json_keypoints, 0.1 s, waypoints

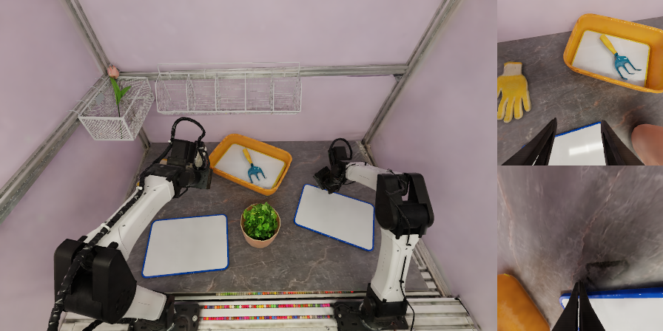R 479 -262 14, 35 16 -92, -75 -55 -38, 0. L 400 219 191, 59 -13 -80, -21 -98 0, 58. Camera -45 56 793, 63 -1 -77, -1 -100 0
{"right": {"points": [436.5, -281.2, 124.3, 486.4, -256.6, 17.5, 471.5, -267.6, 9.9]}, "left": {"points": [329.3, 234.4, 286.9, 391.7, 181.1, 191.1, 407.9, 257.8, 190.9]}}

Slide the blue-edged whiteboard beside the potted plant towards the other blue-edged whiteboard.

{"right": {"points": [405.3, -255.7, 124.6, 449.2, -231.3, 15.2, 433.5, -243.2, 8.2]}, "left": {"points": [329.3, 234.0, 287.1, 391.9, 181.0, 191.1, 407.7, 257.9, 191.0]}}
